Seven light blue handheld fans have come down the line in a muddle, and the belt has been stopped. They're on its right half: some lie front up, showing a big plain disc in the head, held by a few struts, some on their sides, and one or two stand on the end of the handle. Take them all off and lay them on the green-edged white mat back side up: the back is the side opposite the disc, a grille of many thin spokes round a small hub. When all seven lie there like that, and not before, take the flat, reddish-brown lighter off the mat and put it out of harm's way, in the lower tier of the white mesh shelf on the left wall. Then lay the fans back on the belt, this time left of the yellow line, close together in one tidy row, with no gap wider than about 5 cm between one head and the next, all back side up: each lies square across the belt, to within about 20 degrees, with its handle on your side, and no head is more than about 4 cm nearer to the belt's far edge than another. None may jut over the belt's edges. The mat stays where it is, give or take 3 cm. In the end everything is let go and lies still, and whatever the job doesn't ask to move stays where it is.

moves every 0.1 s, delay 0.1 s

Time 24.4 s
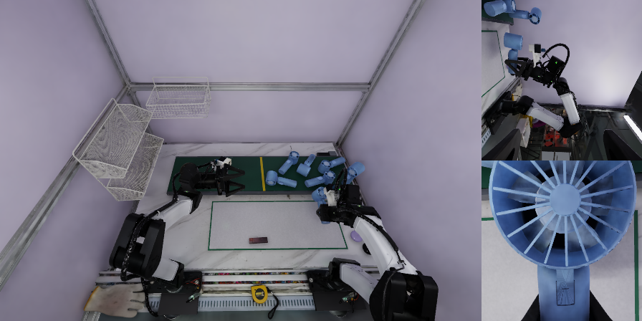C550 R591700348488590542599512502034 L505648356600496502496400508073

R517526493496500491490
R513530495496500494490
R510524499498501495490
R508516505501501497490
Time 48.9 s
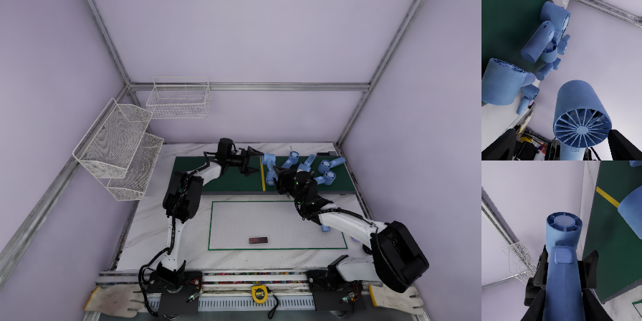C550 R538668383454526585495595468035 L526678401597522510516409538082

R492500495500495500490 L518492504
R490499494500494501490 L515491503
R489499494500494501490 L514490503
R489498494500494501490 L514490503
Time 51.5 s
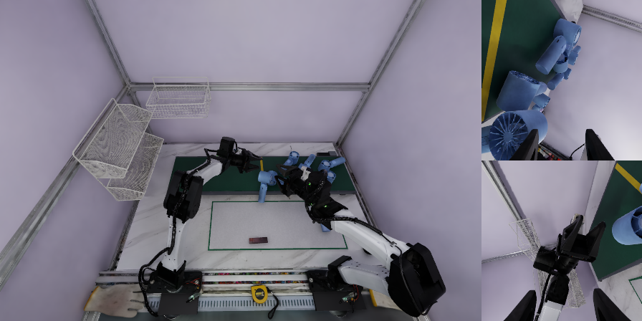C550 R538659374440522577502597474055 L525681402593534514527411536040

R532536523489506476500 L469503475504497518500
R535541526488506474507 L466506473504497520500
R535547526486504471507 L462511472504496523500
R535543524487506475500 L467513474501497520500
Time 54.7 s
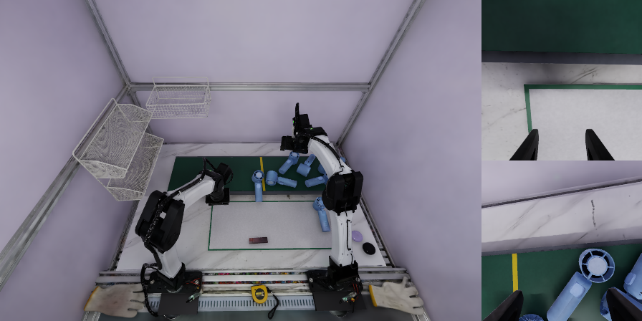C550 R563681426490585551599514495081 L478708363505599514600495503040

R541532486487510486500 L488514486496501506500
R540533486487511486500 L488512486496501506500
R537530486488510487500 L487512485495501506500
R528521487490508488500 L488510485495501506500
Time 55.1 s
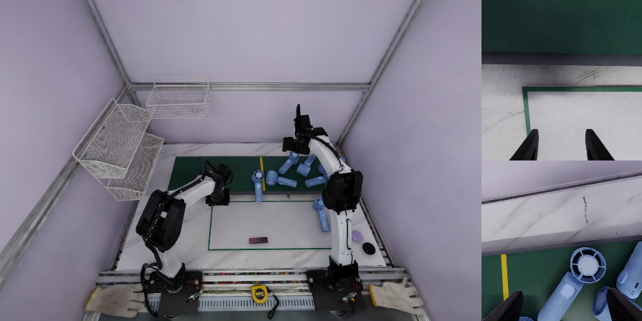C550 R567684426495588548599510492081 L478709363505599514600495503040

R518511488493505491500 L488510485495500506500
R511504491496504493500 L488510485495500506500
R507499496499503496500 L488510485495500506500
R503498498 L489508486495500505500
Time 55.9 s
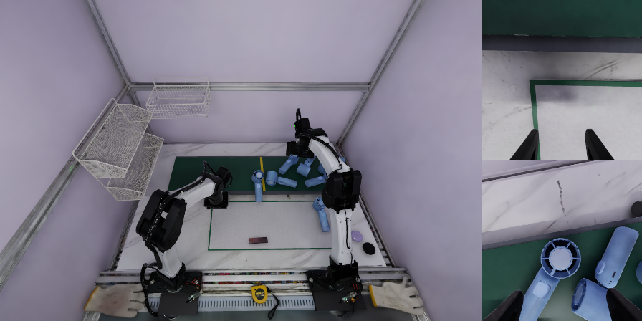C550 R574689423507591541599499485081 L476712360501599511600499503040

R498498500
R499498500
R499498500
R499498500
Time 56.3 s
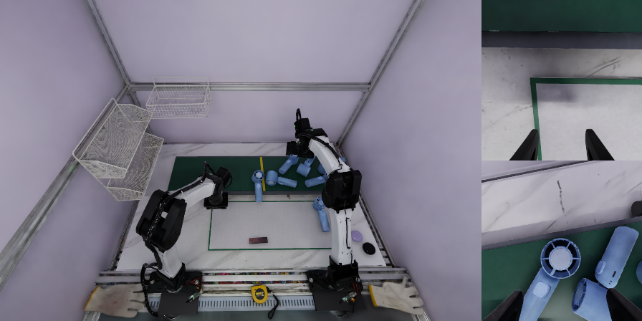C550 R574689423507591541599500485081 L476712360500599510600500502040

R499497501
R499497501 L501498501
R499497501
R499497501 L501498501
R499496501 L501498501
R499496501
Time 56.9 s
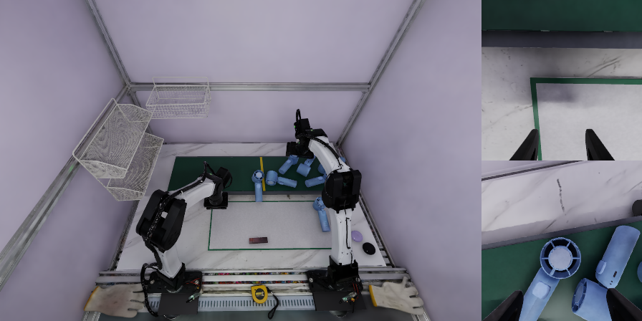C550 R574690423507591541599500485081 L475712360500599510600500502040

R499496500
R499496500
R499496500
R500497500
R500497500
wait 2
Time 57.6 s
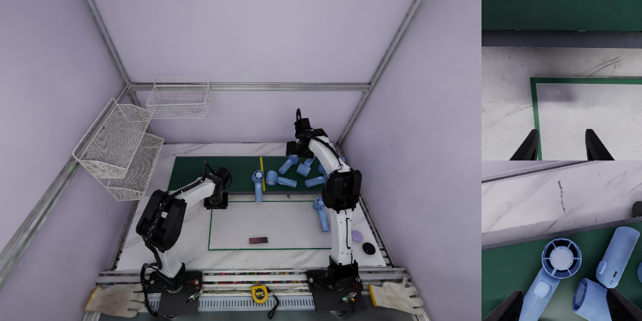C550 R574689423506591541599500485081 L475712360500599510600500502040

hold
hold
R500508505 L501498501500499500540
R500516510500499500500 L501498501500500500540
R500528516 L501497501500500500524
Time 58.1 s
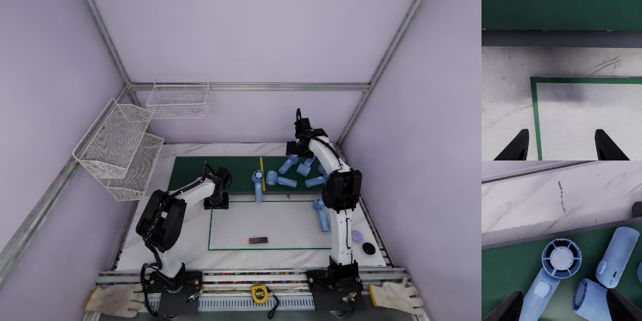C550 R574689423506591542599500485081 L475712359500599510600500502068

R500540520500498500500 L501495502
R500547520 L501484501
R502551517496498499500 L501474501
R503543511496498498500 L501462500
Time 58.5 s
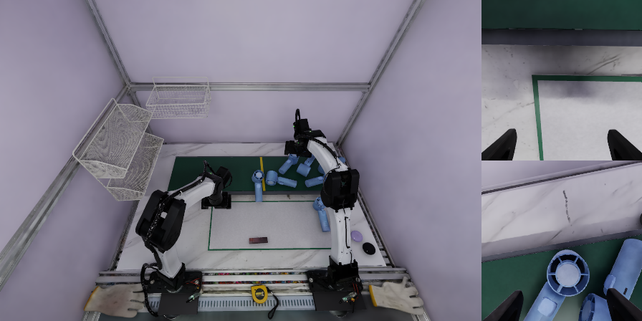C550 R573693428504589545599502486081 L475710359500600510600500502081

R504532507496499498500 L501456498500499499500
R504522506 L499458495
R504521505 L500461495498496493500
R505521505 L502464497498493487500
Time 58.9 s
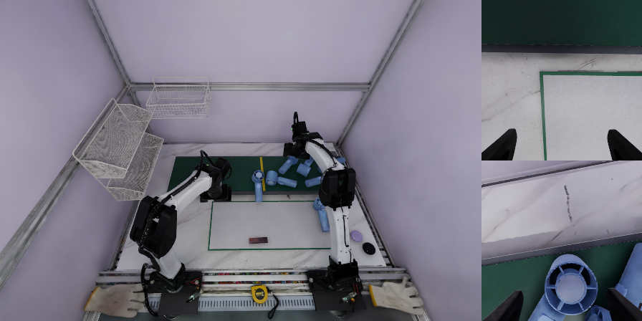C550 R572697429504590544599502486081 L476696361502599514600497502081

R505522504497499499500 L505473500499491481500
R505520502497499499500 L506480505500489478500
R503513501 L509489508501489476500
R501505500 L512496509501489474500
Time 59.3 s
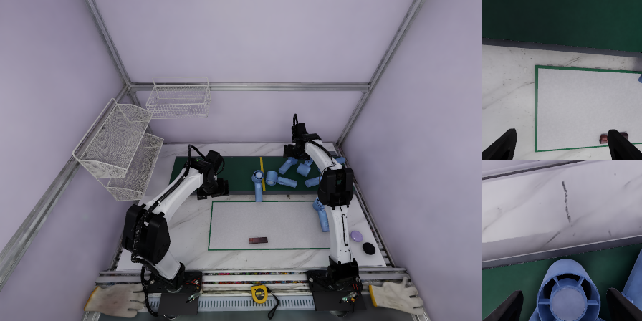C550 R574702430505591542599501487081 L476686361517597515598481511081

R498501500500500500460 L513501511502489473495
R498500499500500500460 L514502513503489473495
R499501499500500500476 L516499516504490472493
R498501499500500500488 L517496518505490471500
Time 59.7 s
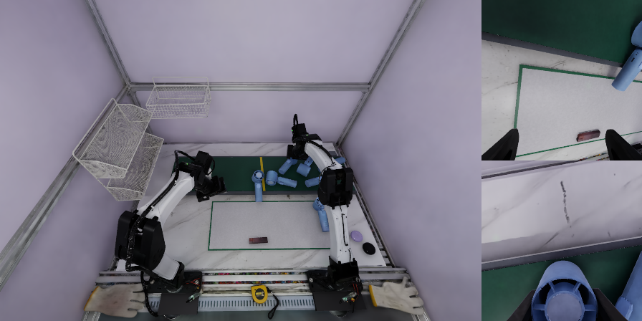C550 R574702430505590542599500487052 L477686363536591519589460522076

R498501499500500500488 L518493520506491471495
R498501499500500500488 L519490520506492470500
R495490497 L521486521506493469494
R493479495 L521483521506494469495
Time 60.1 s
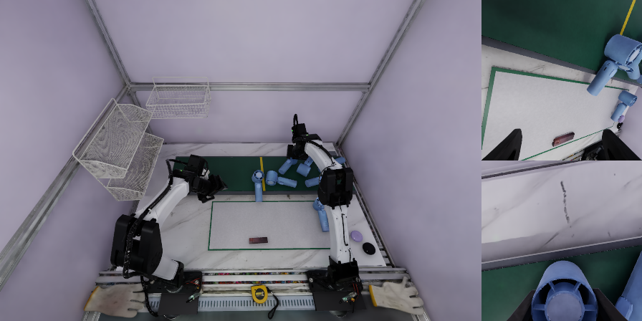C550 R574702430505590542599500487052 L480686366554580526574440531070

R490465492500500501490 L521480519506497471500
R486452491501501502490 L520478518506499473500
R484447492502501503490 L519478516506500475500
R482450489505503509490 L520476515505502474500
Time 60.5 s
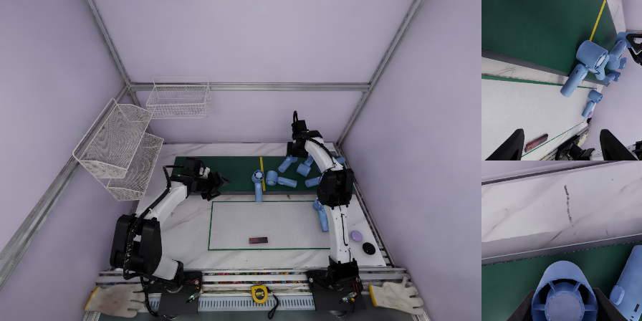C550 R572694430505590543599501488052 L485683370570564531555423533067

R482457486507505515490 L522474515504503472500
R483465484509506520490 L525469516503505470500
R481453493516507523490 L526469515502507469500
R480442504524508525490 L525470514502509470500
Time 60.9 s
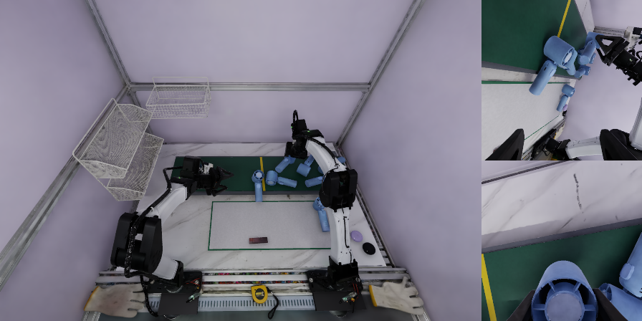C550 R568692423497591540598510484052 L491676374583545533535412531067

R479440511527508527490 L525470511503509472500
R480445512527508527490 L524470509504509475500
R482449513526508528490 L523471507505509477500
R483451513526507528490 L525476505505509481500
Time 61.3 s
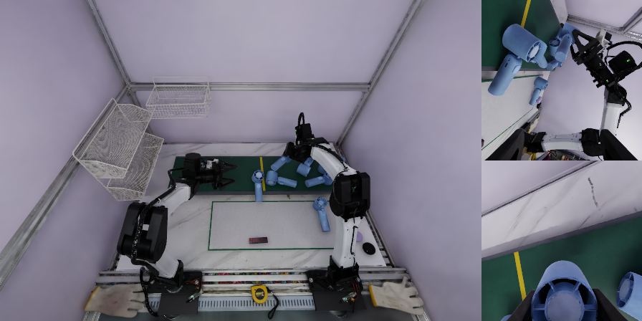C550 R563688421482583553592533480052 L497668379593523530513406531067

R484448513527507528490 L526482504505508485500
R483444513528506529490 L519489501504506490500
R481440512529506529490 L510491500504504494500
R478437510529504530490 L504492500505503496500
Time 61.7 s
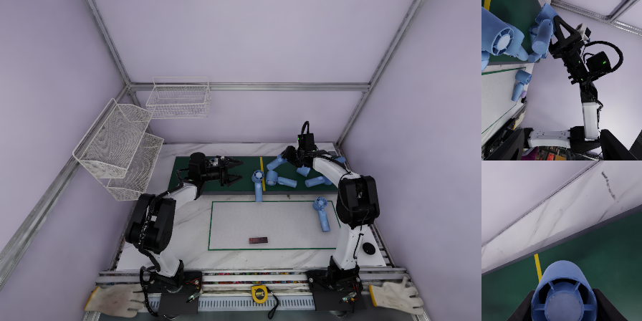C550 R559689419470571564581554478052 L503665380596511525503405531067

R476436508529502530490 L502495500505502497500
R471435504529499531490 L502497500505502498500
R468434501529498531490 L502498500504502498500
R461433495529494530490 L502500500503502499500
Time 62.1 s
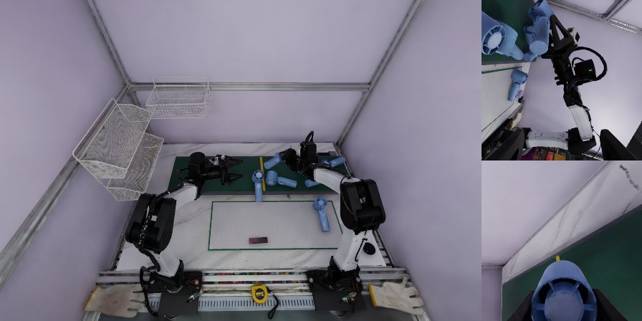C550 R554688418459553574564574482052 L504663380596509525501404529067

R468433498526494523490 L501501500502502499500
R467431494526492523490
R465432490526489523490
R460438482525486523490
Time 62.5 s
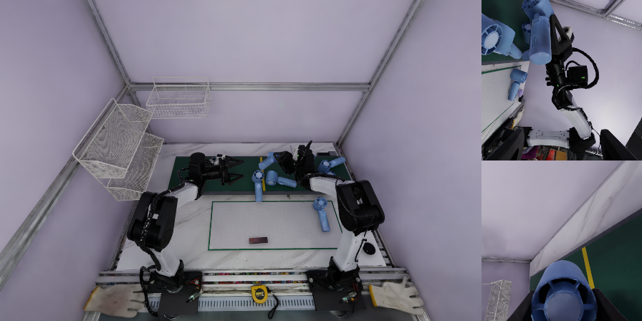C550 R545685415447536577549587493052 L504663380597507523501404527067

R465442484522487519490
R467446485521487517490
R473451488519489516490
R475460487517490514490
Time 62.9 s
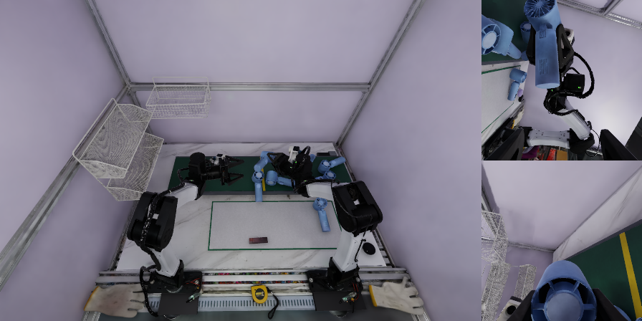C550 R536678410435518574535593508052 L504663380597507523500404527067

R477467487514490512490
R482471490512492510490
R486471492512494509490
R488471493512495509490
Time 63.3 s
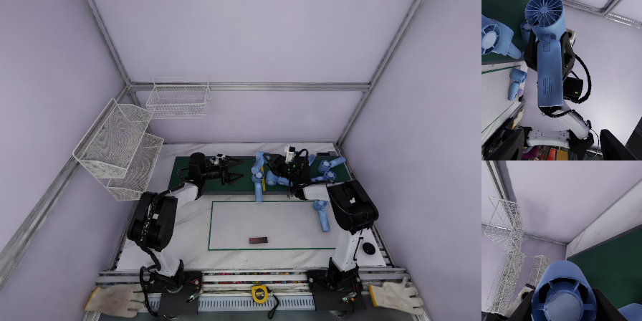C550 R530676407428508569526595516052 L504663380597507523500404527067

R488473493511495508490
R488474492510495508490
R489475492510495507490
R489475492510496507490
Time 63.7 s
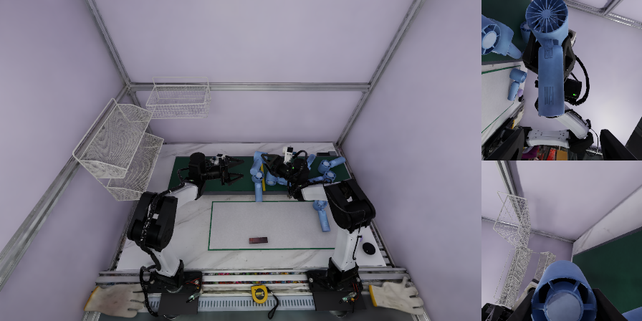C550 R527674405425503566521596520052 L504663380597507523501404527067

R491477494510497506490
R494478496509498506490
R496478497508498505490
R497478498507499505490
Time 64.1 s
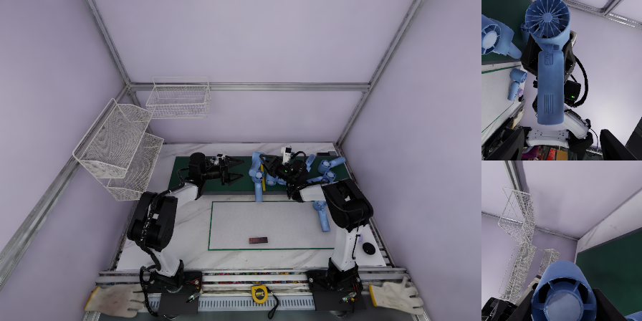C550 R525674404423500564519596522052 L504663380597507523501404527067

R498478498507499504490
R498478498507499504490
R498480498507499503490
R498483499506499503490
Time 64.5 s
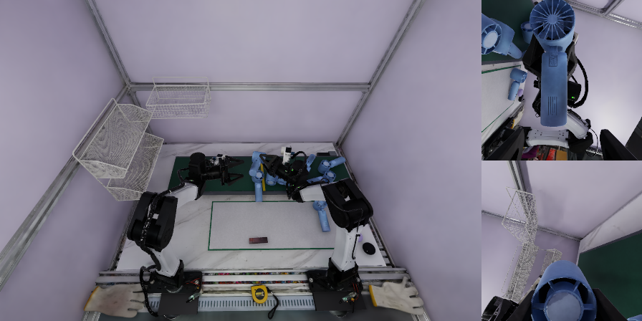C550 R525672404423497564517596524052 L504663380597507523501404527067

R499486499505500502490
R499490500503500501490
R500493501
R500495501
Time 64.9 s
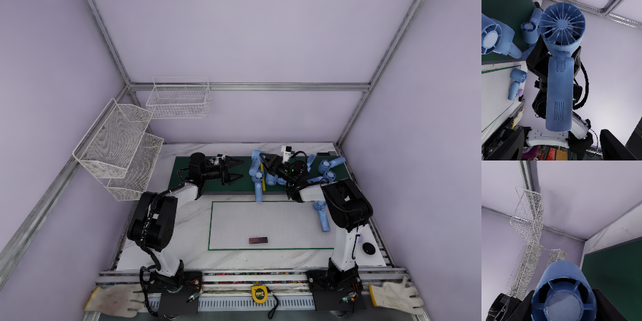C550 R524670403423494563515595528052 L504663380597507523501404527067

R500495501
R500495501
R500496501
R500496501
R500498500
hold
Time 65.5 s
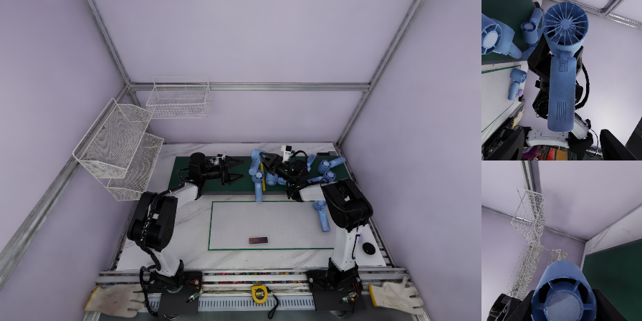C550 R524669403423493563514595529052 L504663380597507523501404527067

hold
hold
L510501501501499500500
L519502502501498500500
L531503505502498500500
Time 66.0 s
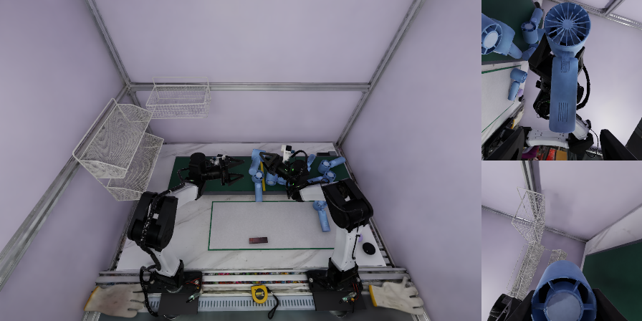C550 R524669403423493563515595529052 L505664380597507523501404528067

L538500509503497499500
L533495513504496498500
L526491514504495498500
L514489512504496498500
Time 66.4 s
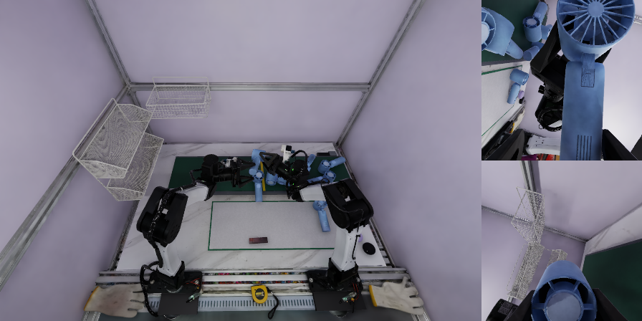C550 R524669403423493563515595528052 L517667380597509522502404529067

L508488509504496498500
L503489506504497498500
L502490504503498498500
L502490503503499498500
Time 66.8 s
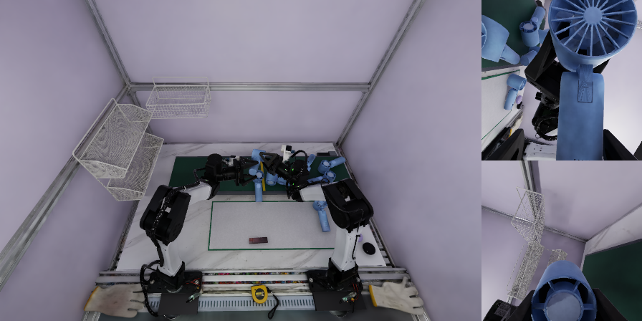C550 R524669403423493563515595528052 L519667382597509524502404529067

L502490503503499498500
L502490503504499498500
L502491502503500498500
L502493501503500499460
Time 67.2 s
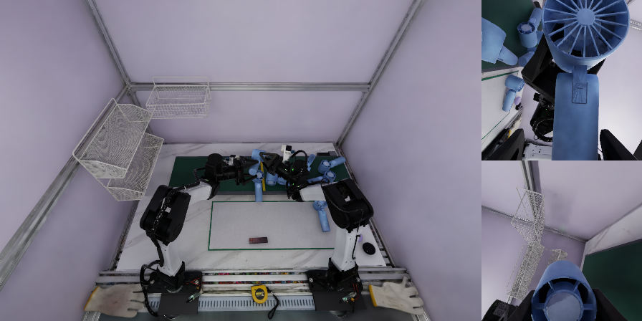C550 R524669403423493563515595528052 L519666383596508525501404527067

L501497501501500499460
L500500500500500500473
L500501500500500500487
L500501500500500500488
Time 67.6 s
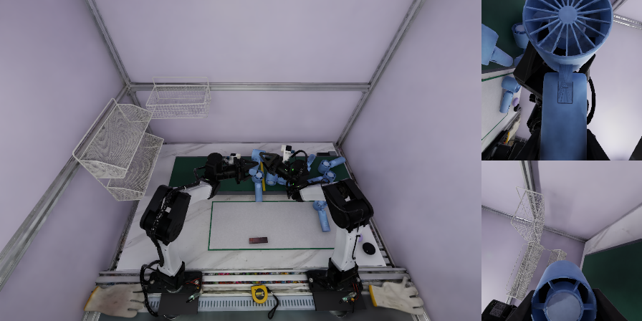C550 R524669403423494563515595528052 L520664383596506526500403525034

L500501500500500500488
R501499499500500501523
R501500499500500501523
R502500498500500501516
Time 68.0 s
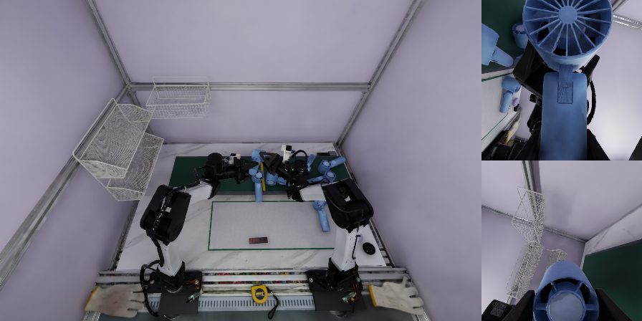C550 R524668403423493563515594529065 L520665383596507526500403526034

R503505498 L500498499
R512507491 L491499502501500502490
R520508484 L483500506502500504490
R528511479500498493500 L480505500504499511490
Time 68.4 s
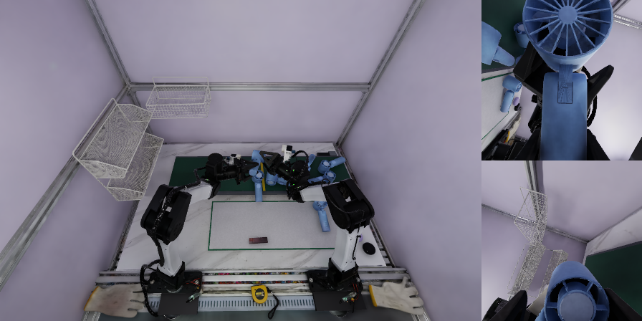C550 R525668402423492563515594530073 L520666383597507524501404527034

R533511481504497486500 L477507495507498518490
R531510486508496480500 L476510488508496523490
R525521490506495475500 L479508480511497526490
R518536492502494472500 L482509475513499527490
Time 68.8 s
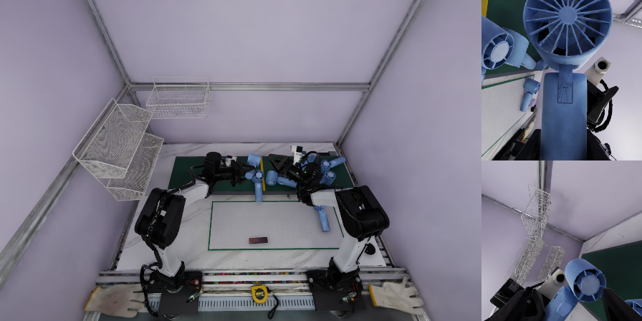C550 R535664397422493562523589539073 L515670382594522527515405526034

R516547493499494470500 L483515472512499528490
R516547494499494470500 L485520470511500529490
R517542495500494470500 L485523468509500530490
R517537496501494471494 L483525468509500530490
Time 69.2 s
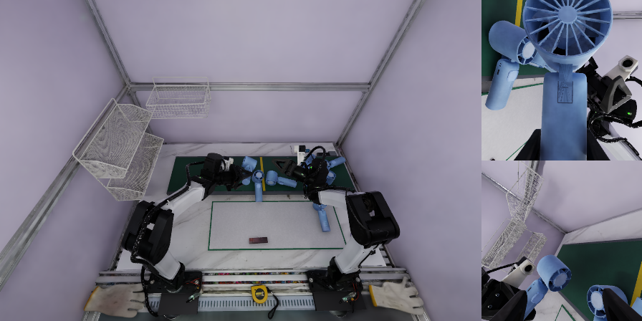C550 R540669395419509558543577548073 L511673375585542532539409516034

R518536495502493471494 L481525468509499531490
R518538494501492472493 L479524469509499530490
R519540493501491472500 L478523470509498530490
R520539491501489473495 L477522472509498530490
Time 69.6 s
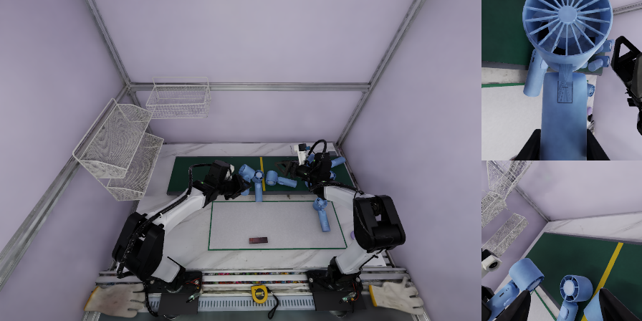C550 R545673395421524557559558557066 L509679365570562536563423510034

R521538489501488474500 L477522473509497530490
R521537488502485475500 L476522474509497530490
R521537486501484477500 L474522475509496531490
R520538485500481479500 L473521476510496531490
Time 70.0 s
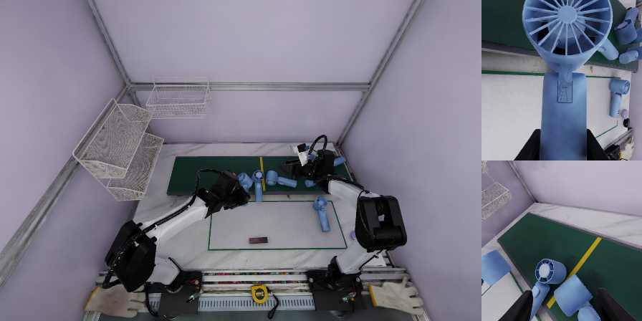C550 R551676396424538554565534568062 L507685356552575541581442504034

R519542483499480480500 L472519477510495531490
R519546482497478482500 L470521477510495531490
R518548480495478483500 L468522479510494531490
R517545479494477485500 L466529480510493531490
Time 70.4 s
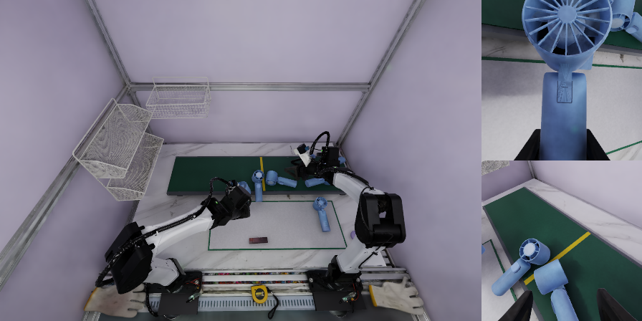C550 R558680396426548547558511580062 L505691347531582547594466498034

R516543477494476486500 L464535481511492532490
R513540475493477489500 L466542488509492527490
R511539474491480492500 L468541495507492521490
R508536473490483494500 L472532502506492514490
